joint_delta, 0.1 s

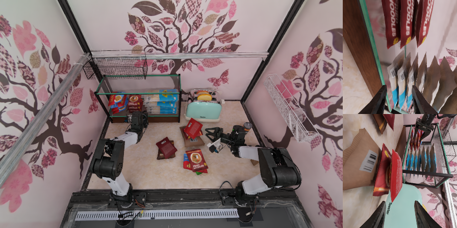R joints 0 88 28 36 -53 -109, 344 -170 128, 55 80 -24, 14 20 97, 47. L joints -9 98 51 25 -3 -92, 486 238 146, 92 -9 -38, 38 -4 92, 40. Camera -123 61 883, 64 0 -77, -2 -100 -1

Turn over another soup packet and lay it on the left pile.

R500500500500500499501 L474487481518537514501
